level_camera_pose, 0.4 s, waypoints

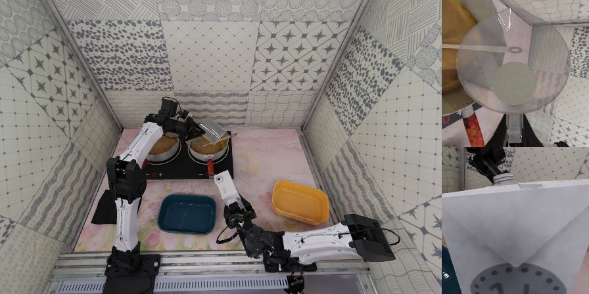R 51 667 300, -34 2 94, 90 -27 33, 50. L -80 656 618, 82 52 23, 52 -85 10, 13. Camera 890, 1 78 63, 100 -1 0
R513667325466502594590473533050 L480664405582552523552415510013

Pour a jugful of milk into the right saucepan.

R513667325466502594590473533006 L479661407599506510502408539000
